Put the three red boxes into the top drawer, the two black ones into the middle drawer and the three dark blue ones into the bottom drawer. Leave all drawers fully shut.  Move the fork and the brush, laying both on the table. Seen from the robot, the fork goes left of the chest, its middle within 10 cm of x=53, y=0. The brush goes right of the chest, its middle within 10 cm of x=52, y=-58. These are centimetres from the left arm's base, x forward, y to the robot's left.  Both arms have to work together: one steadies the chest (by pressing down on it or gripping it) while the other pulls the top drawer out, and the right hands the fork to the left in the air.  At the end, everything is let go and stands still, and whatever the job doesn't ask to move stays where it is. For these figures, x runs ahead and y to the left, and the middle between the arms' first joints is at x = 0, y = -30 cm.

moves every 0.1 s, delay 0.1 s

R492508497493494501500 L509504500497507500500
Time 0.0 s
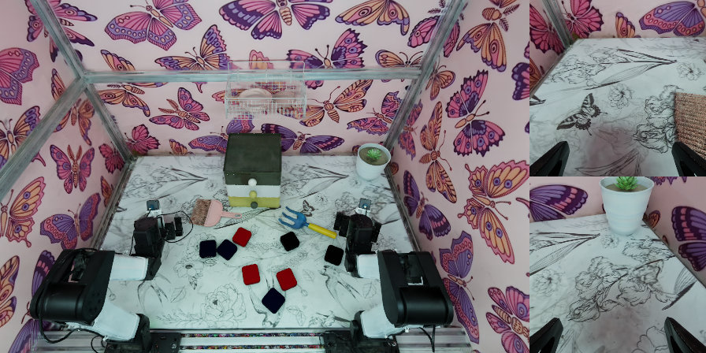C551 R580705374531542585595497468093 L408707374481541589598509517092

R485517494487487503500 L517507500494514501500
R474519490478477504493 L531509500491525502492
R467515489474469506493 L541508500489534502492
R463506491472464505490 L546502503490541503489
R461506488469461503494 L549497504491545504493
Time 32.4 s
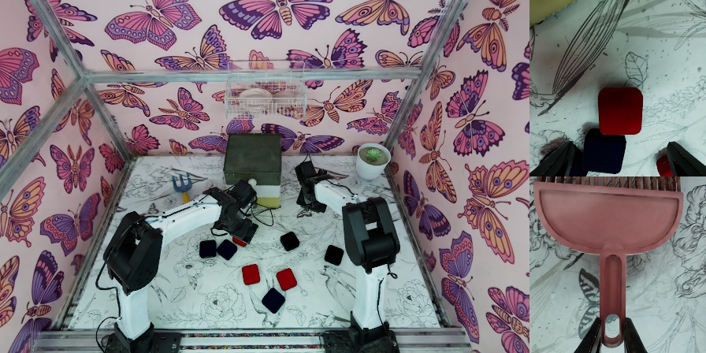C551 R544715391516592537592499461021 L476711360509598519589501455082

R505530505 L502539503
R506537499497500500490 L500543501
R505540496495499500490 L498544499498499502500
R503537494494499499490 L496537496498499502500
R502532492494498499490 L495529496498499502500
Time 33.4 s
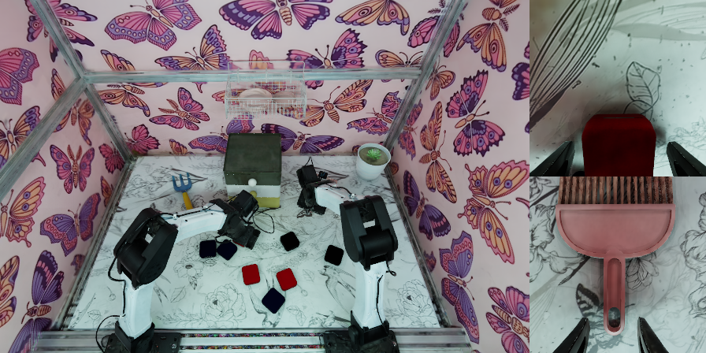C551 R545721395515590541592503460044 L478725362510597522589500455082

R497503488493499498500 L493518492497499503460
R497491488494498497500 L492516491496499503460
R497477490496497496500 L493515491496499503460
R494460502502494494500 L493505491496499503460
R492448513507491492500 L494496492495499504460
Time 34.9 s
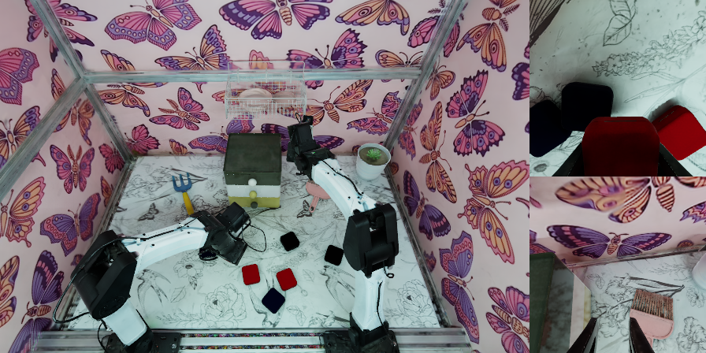C551 R528664421508554584599502489028 L469713336510598518589500454054

R452501519510492497500 L479506459502496501490
R464508515506494497500 L483507470501497501490
R479510512503497498500 L488506486501497501490
R489511509501498498500 L491506494501497502490
R492513508 L493505498501497502490
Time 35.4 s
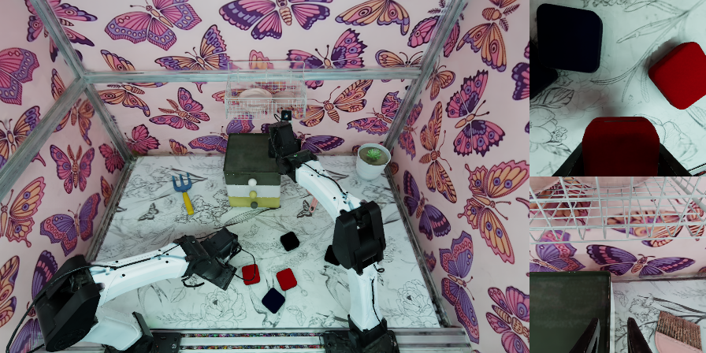C551 R516661424503546589600501496026 L464714324511598518589499453054

R493514507 L494505499501497502490
R493515507 L493505499501498502490
R492515507 L493505498501498502490
R493515506 L494504498
R495510503 L496502499
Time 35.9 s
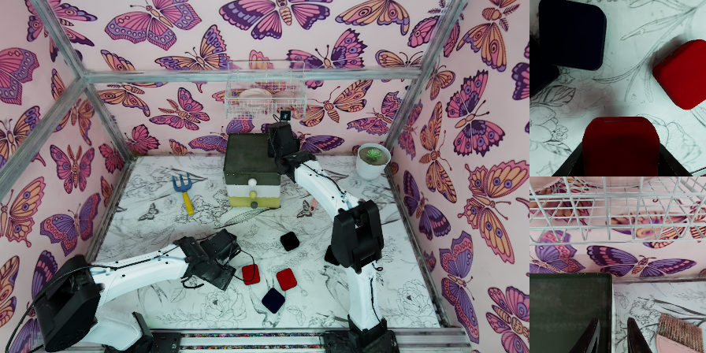C551 R515664425503546589600500497026 L463715324509598519589500455054

R497503501
R498498500
R499498499
hold
hold
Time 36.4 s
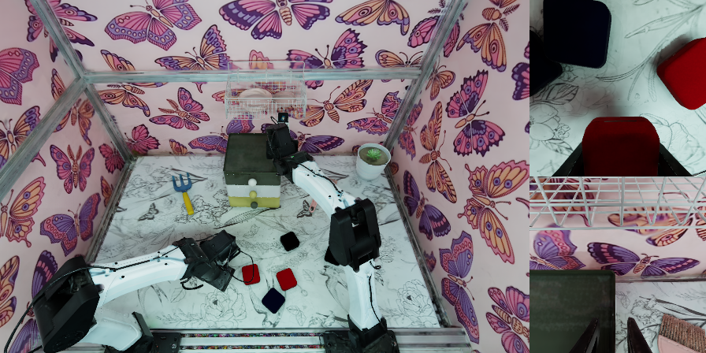C551 R514665426503546589600499497026 L463715324509598520590501455054

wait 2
L502507501
L503513502
L504521503
L504527503
L502527501
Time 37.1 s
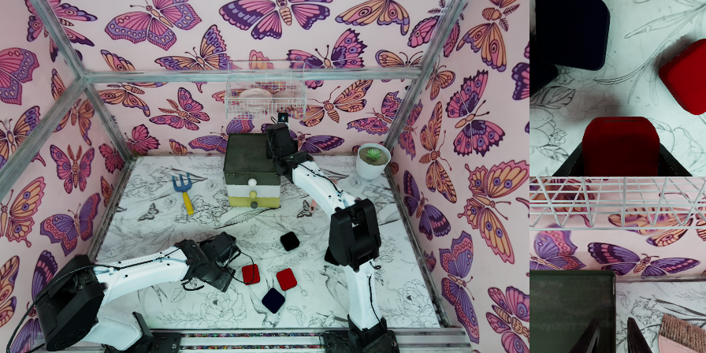C551 R514665426503546589600499497026 L463719324509598520590501455054

L501523500
L500516500499500500490
L500513500
L500509500498500501519
L499507499498500502519
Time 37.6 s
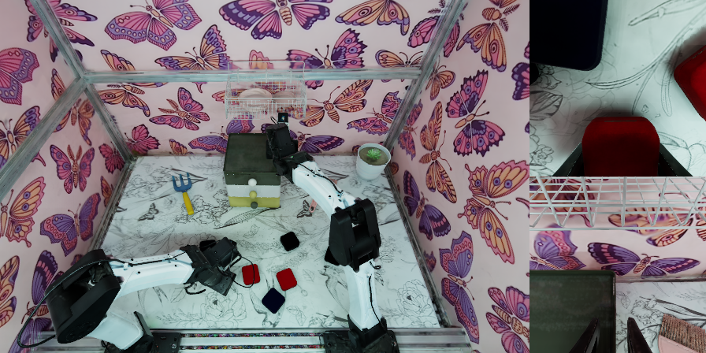C551 R514665426503546589600499497026 L463725324509598520590501456055

L498506498498500502517
L498505498498500502500
L498495499
L498485499
L501472509503497500500
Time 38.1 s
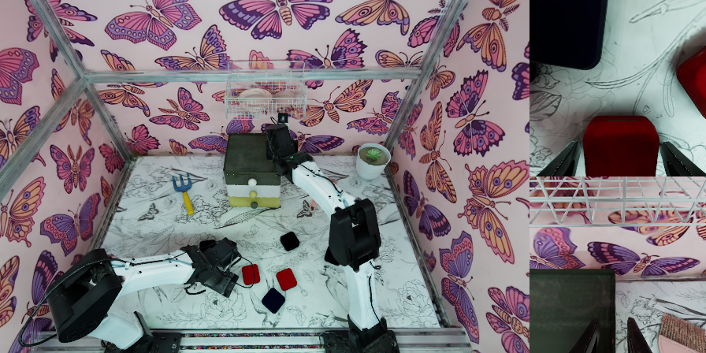C551 R514665426503546589600499497026 L462725323508598519590502455072

L507459520509495497500
R500498500 L516450541519490492500
R500498500 L522447555526487489500
L526446567532484488495
L530443576536482486495
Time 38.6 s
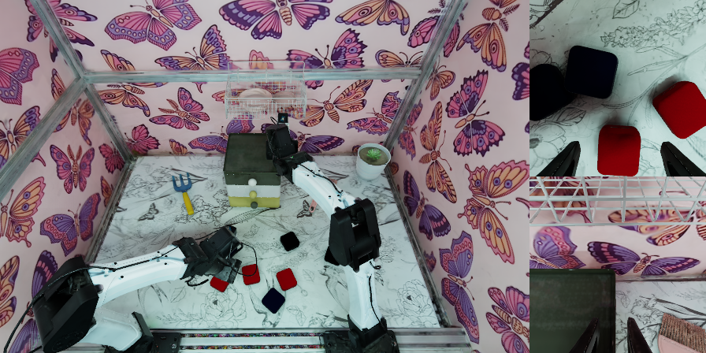C551 R514665426503546589600499497026 L467710334513592537593502463071

L531440580539481486494
R500498500 L531441581540481487500
R500498500 L530442579540481490495
L529440578540481491500
L528443571538483493500
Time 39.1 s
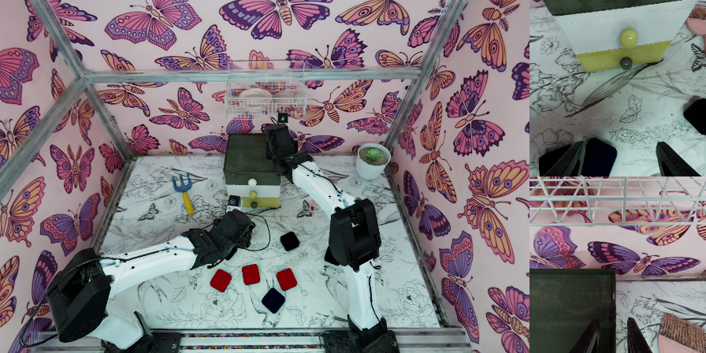C551 R514665426502546589600499498026 L477693360512565575599501483062

L527446564535485494500
L522462547525489497500
R500498500 L519475534517493498500
R500498500 L512484520510496499500
R500498500 L508489512506498500500
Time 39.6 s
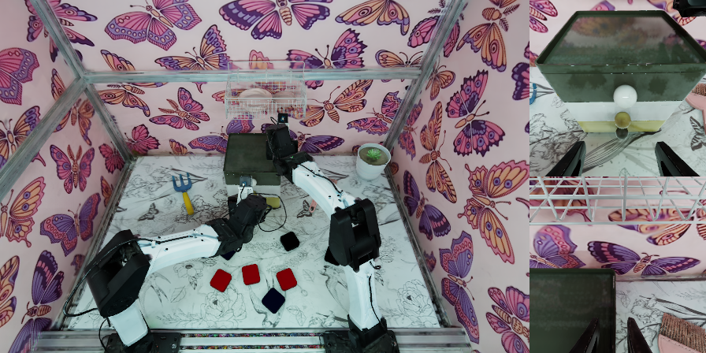C551 R514665426503546589600499498026 L486682379502539592600500498062

R500498500 L506492508504499500500
R500498500 L506494507503500500500
R500498500 L507495507503500500500
L507496506
L506497505
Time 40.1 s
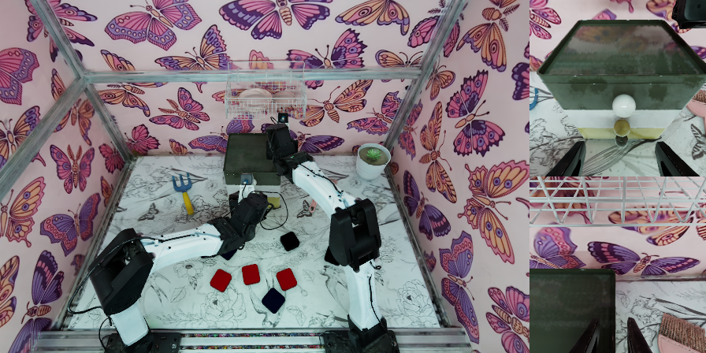C551 R514665426502546589600499498026 L486680381501536593600500499062

L503498503
L502498501
hold
hold
hold
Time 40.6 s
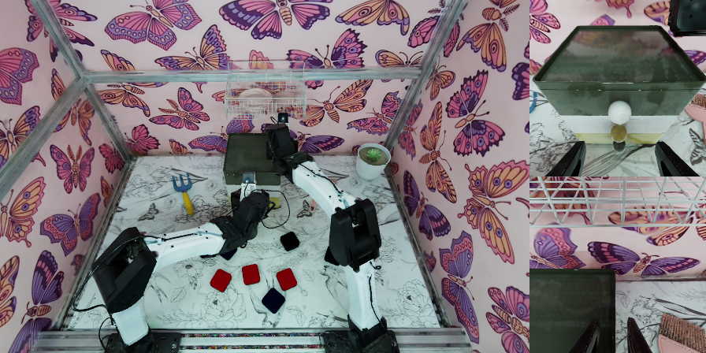C551 R514665426502546589600499498026 L488679382501534594600500499062

hold
R500508501 L501503507499501499500
R499517501 L502505514499503499500
R499524501 L502508523499503499500
R499530502500499500500 L501511530
R499529502 L499510531
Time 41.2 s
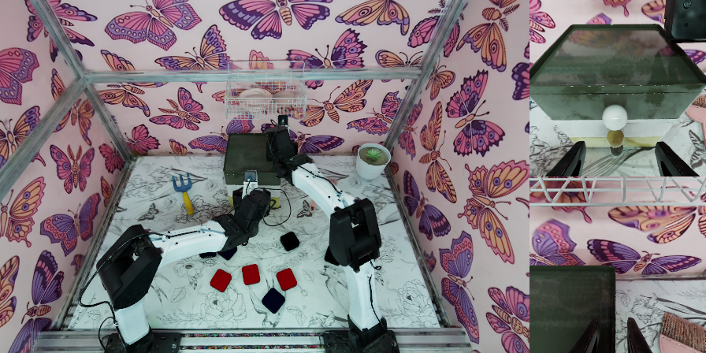C551 R514669425502547588600499498026 L489681387502535594600501498062

R499527502500499500500 L499509528
R500524502 L500506519500501499500
R501524502 L500503513
R501526500497500499500 L500501507500501499460
R502528499496500498500 L499500504500501499460
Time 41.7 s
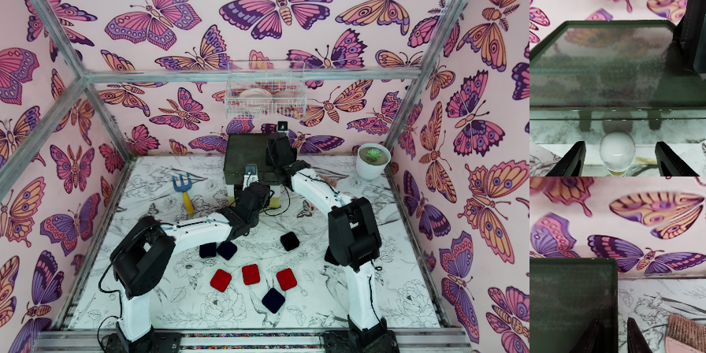C551 R513672426501544590600501498026 L488684394501535594600501498052

R503528498495500497474 L498500504500501499460
R503528497494500497474 L500500503500501498471
R503528497494500497490 L500500503500501498472
R499527497494499498500 L500500502500501498472
R500526497494499498500 L499499494500500498490
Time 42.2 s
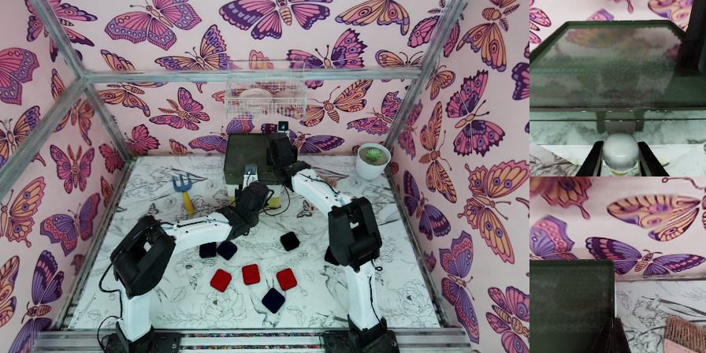C551 R514672426502543590600500497003 L488684394501535594600501499029

R499525497495499498500 L498498486501499498490
R500525498495499498498 L496498474501498497490
R500524498495499498498 L493499463500497497490
R499523498495500498498 L490501449499496498490
R500522498495500498498 L488503441498496499490
R500522498495500498498 L487504436498495500490
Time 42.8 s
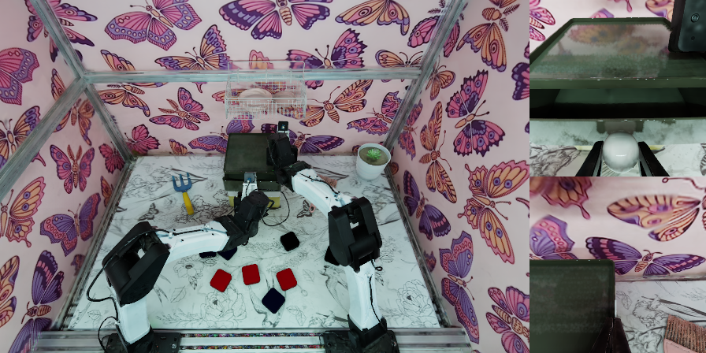C551 R514672426502543590600500497003 L488684382501534594600501499029

R499521498495499498498 L486504435498495500490
R499521499495499498498 L486504439498496500490
R499521499496499498498 L486503441498496500490
R499520499496499498498 L488503452499497500490
R499520499496499499498 L489502461499498500490
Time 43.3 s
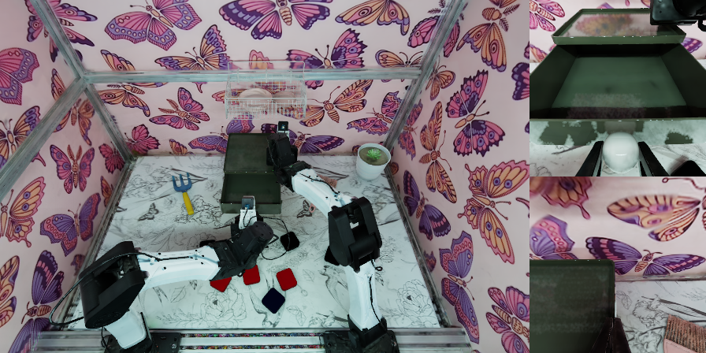C551 R514672426502543590600500497003 L487684360501534594600501499029

R499519499496500499498 L491502474
R499519499496500499498 L492501482499499500490
R500519499496500498540 L493501488499499500524
R500519499496500498540 L493501490499499500524
R500508498496500498526 L493501491499499501521
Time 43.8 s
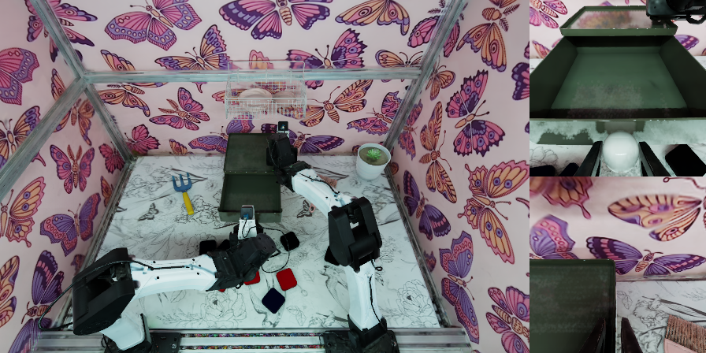C551 R514672426502543590600501498041 L487684356501534594600500499051

R501496498496500498500 L492501492
R501489497497500499500 L491500488498499503500
R501482497 L491500483498499504500
R501484498 L485501470493502505500
R501486500500501500500 L478503460488504506500
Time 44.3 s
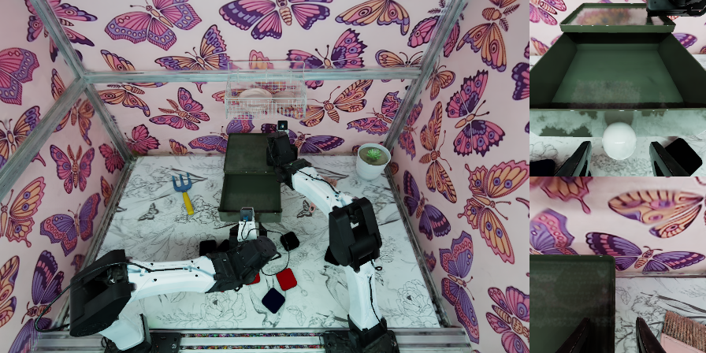C551 R514672425502547588600498499041 L487684352502537593600500497051

R501482500499501500500 L463506451480509507508
R501473500 L452513445473514509508
R500466499 L441523447469518511511
R500468497 L439530449468521513507
R498473483498501501500 L435539454468523515509
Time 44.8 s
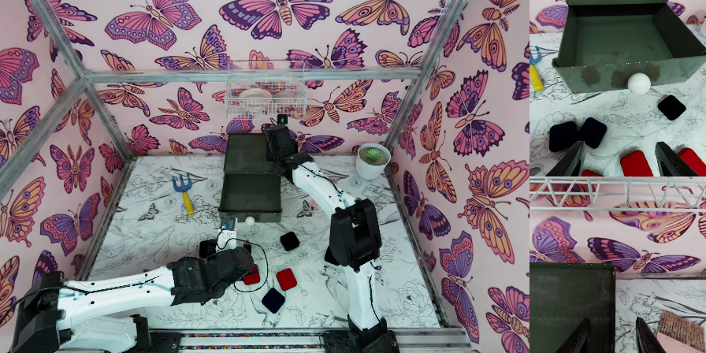C551 R514666425502548588600498499041 L476681337516556581598497483063

R497475471498501502500 L433543459469524517506
R495483449496500502507 L432544460470526518509
R495484432496500503507 L434542459470527517506
R496488421495501503508 L438539463473525516508
R497492421494501502505 L444536465475523514506
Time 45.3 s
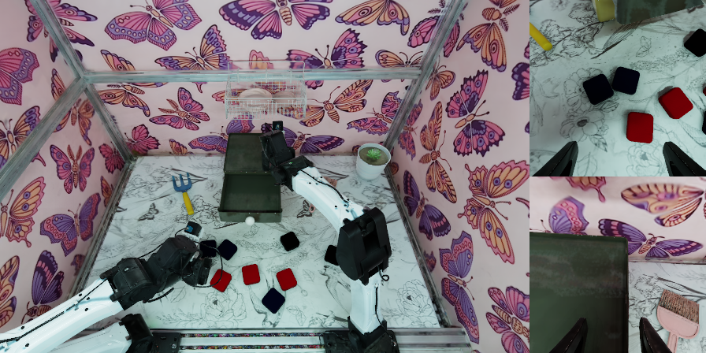C551 R508664404497556582600498505050 L446690327522581554593499464078

R498498422493502501507 L458529472481517511505
R501504422492503500505 L469523478485512509500
R502506422492503500507 L484516484491508505500
R502506422492504500505 L491511489494504503500
R501505425493504500507 L496509490496502502500
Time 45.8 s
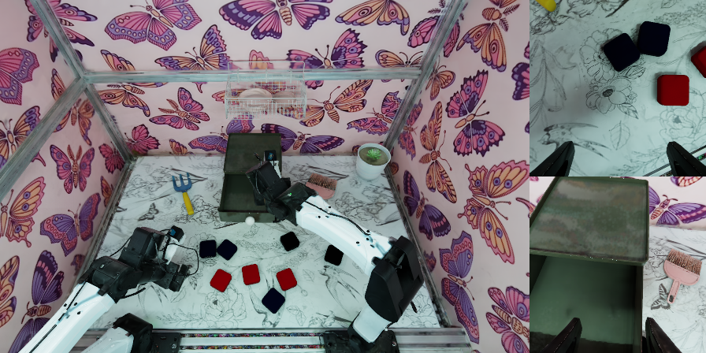C551 R503666374493565575599499510060 L433695324519589541590501457082

R500507428493504500505 L497509490496501502500
R497518437494503501507 L497509490496501502500
R493527445494502502505 L497509491496501502500
R490542457494502502507 L496509491496501502500
R484549465495501503500 L497507492496501502500
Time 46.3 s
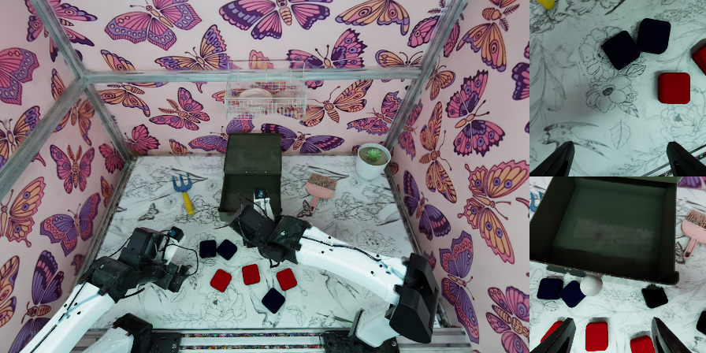C551 R496675345488574567599501517071 L433696323519590540590501456082

R482556469495501504507 L498504494
R477560471494501504500 L499502497
R477561473494500503506
R478557474494500502500
R485542481496500501500
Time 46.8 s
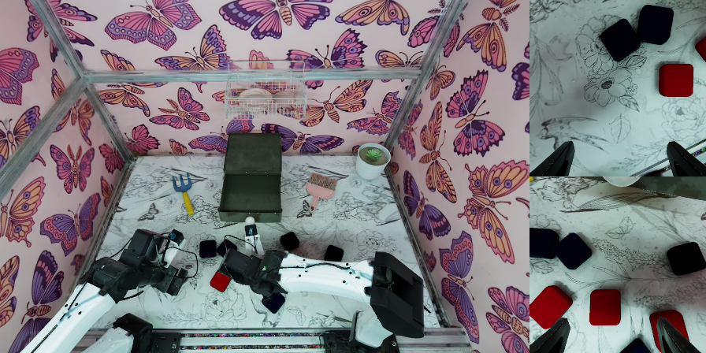C551 R490703329488582557598499521081 L432698321517591537590501456082

R491530487497500500500
R496515496
R498506501
R499502502
R500502503
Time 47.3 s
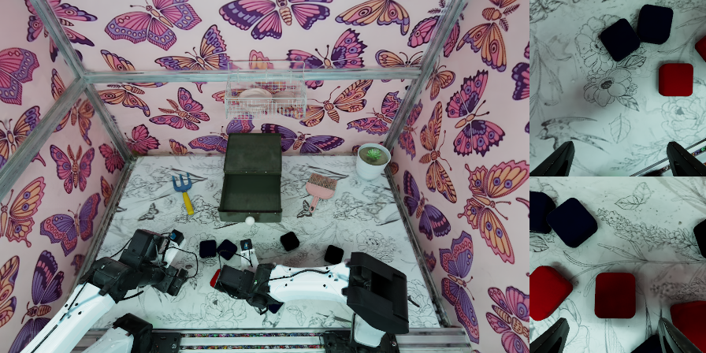C551 R488710325487584554597500523081 L432698321518591537589501455082

R501502502
R501502502
R502502502
R502501502
R501500502
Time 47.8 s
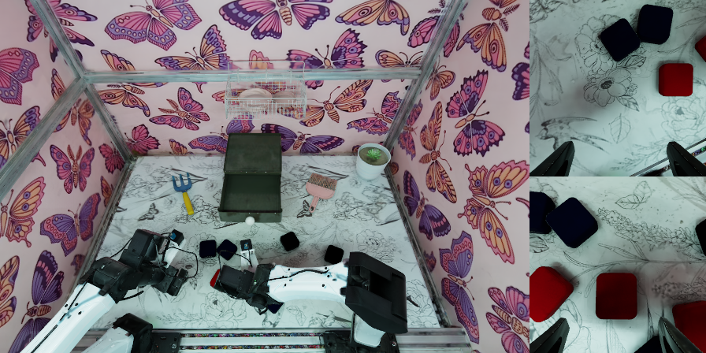C551 R488710325488584553598500522081 L432698321518591537589501455082

R501499502
R501499502
R501499502
R501499501
hold
hold
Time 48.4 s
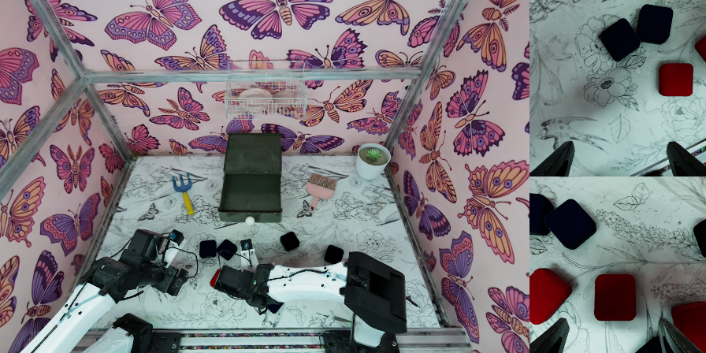C551 R488710325488583554598500521081 L432698321518591537589501455082

hold
R499507505
R497514509501499499500
R496526512501499500500
R496533514
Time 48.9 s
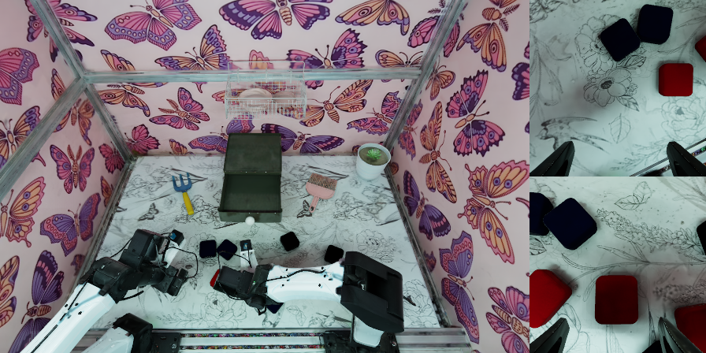C551 R487714326489583555598499522081 L432698321518591537589501455082

R497532514
R496529512501499501500
R496520509
R498515506500499501500
R499508505
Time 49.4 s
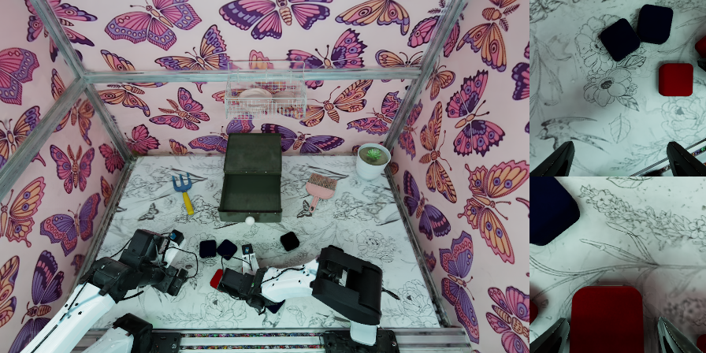C551 R488725329490583555598497521081 L432698321518591537589501455082

R501507504
R503509502
R504511501498499497500
R505511501498499497460
R507511500498499496460
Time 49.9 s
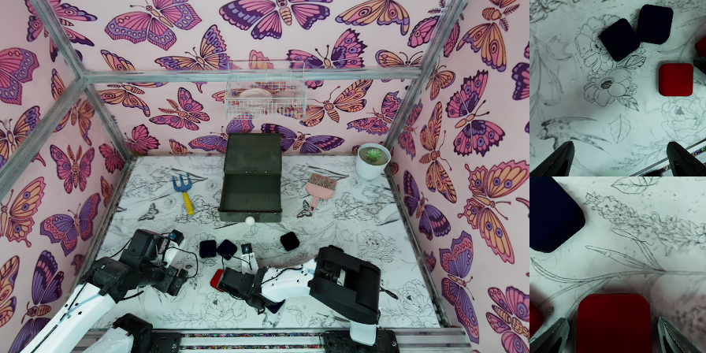C551 R486725330488581557598500521063 L432698321518591537589501455082

R508511498497499495460
R509511497496499495460
R510502493496499495460
R511494489496500495460
R515479487495500493490
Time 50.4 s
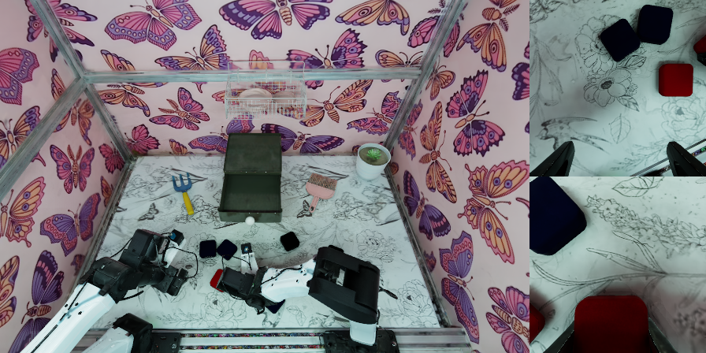C551 R487725330488581557598500520055 L432697321518591537589501455082

R519464487495500492490
R516443495496501494490 L500499501501499500500
R511428502497502497490 L500499502501498500500
R510420510497504498490 L508501506503495498500
R515420514497505497490 L517503510504492498500
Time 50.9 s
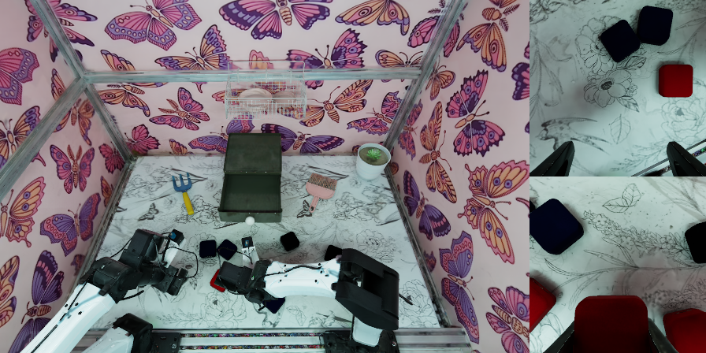C551 R489706330493583555598495519055 L433697322518591538590500456082

R519421518496506496490 L539510512504492496500
R519421517496505496490 L556515515505491495500
R515425521496504498490 L566521513504492495500
R512433525497503499490 L568521512504493496500
R510456540497502498490 L552515510503494497500
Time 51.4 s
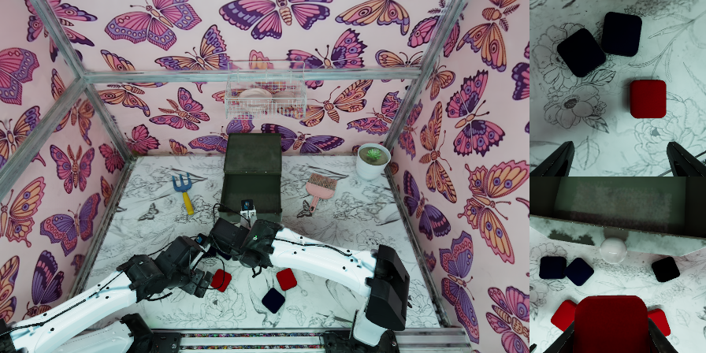C551 R490676340495582557599499510055 L451706322519592535589500454082

R507477551497501498490 L538509507503496498500
R507497563496500497490 L522495509505497497500
R505504570497500499490 L513490508505498498500
R504506568497500500490 L507490507504499499500
R502504565498501501490 L505490506504499499500
